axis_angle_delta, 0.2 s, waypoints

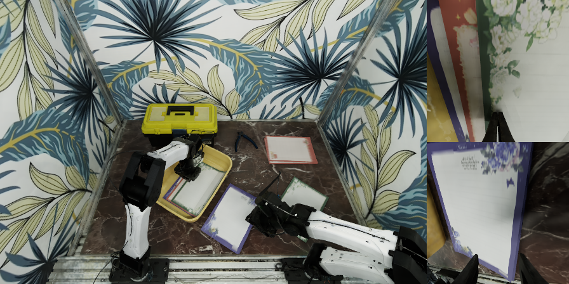R 149 -103 61, 22 41 -88, -46 -76 -47, 46. L 355 154 21, -3 -1 -100, -50 -87 2, 0. Camera -112 55 883, 62 -1 -78, -1 -100 1

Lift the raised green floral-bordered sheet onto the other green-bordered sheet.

right position: 0.0 0.0 4.0; rotation: -0.96 0.27 0.00 1.6; gripper: 4.7
left position: -1.2 -2.0 -0.6; rotation: -0.81 0.58 -0.13 3.8
